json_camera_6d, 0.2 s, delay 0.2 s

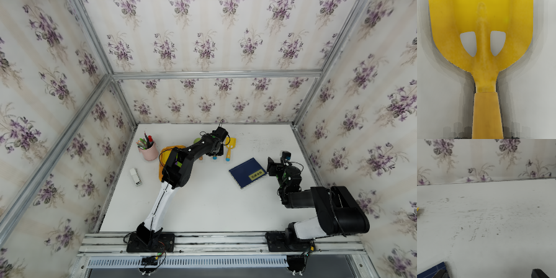R 352 108 892, 1 -60 80, 100 5 2, 59. L 38 81 1052, 5 26 96, 100 0 -5, 33. Camera 877, -1 -64 -76
{"right": {"position": [0.352, 0.108, 0.892], "rotation": [0.047, -0.798, -0.600, 0.999, 0.046, 0.017], "gripper": 0.059}, "left": {"position": [0.038, 0.081, 1.052], "rotation": [0.016, -0.965, 0.263, 0.999, 0.002, -0.054], "gripper": 0.033}}

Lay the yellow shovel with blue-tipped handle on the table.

{"right": {"position": [0.352, 0.108, 0.892], "rotation": [0.047, -0.799, -0.600, 0.999, 0.045, 0.017], "gripper": 0.060}, "left": {"position": [0.019, 0.027, 0.973], "rotation": [-0.008, -0.962, 0.274, 0.999, -0.019, -0.038], "gripper": 0.033}}
